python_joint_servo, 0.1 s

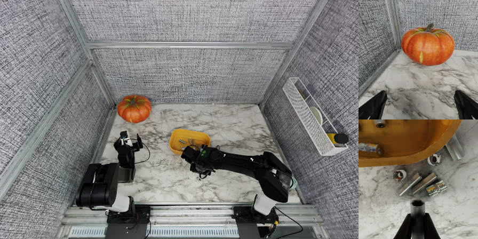R joints 57 101 67 -50 13 71, 211 -50 52, 25 -6 -97, -25 -97 0, 16. L joints 2 87 14 63 -12 -2, 366 350 124, 96 23 -18, 23 -97 0, 92. Camera -109 66 872, 63 0 -78, 0 -100 0
right.servo_j([0.997, 1.761, 1.164, -0.876, 0.229, 1.235])
right.gripper.move(0.016)
left.servo_j([0.042, 1.512, 0.237, 1.094, -0.203, -0.035])
left.gripper.move(0.092)

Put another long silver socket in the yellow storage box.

right.servo_j([0.969, 1.748, 1.318, -0.993, 0.286, 1.134])
right.gripper.move(0.000)
